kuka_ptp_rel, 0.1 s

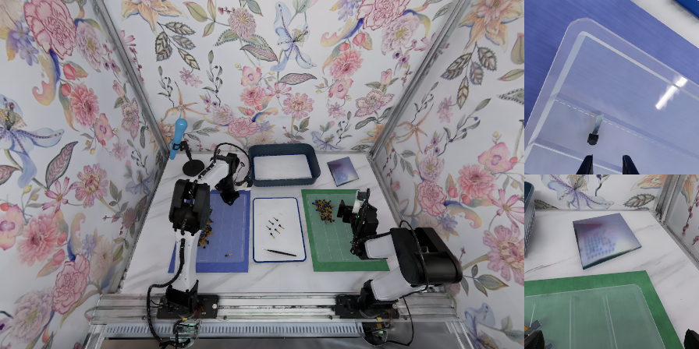R joints 2 89 14 57 14 -1, 364 -334 89, 93 -21 -30, -20 -98 9, 94. L joints -15 128 103 -67 1 46, 406 199 39, -3 0 -100, -87 -50 3, 20. Camera -138 65 873, 64 -1 -76, 0 -100 1

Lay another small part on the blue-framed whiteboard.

L: PTP_REL {A1 -0.08, A2 0.10, A3 0.13, A4 -0.05, A5 -0.18, A6 -0.08}
L: GRIP(21.4)
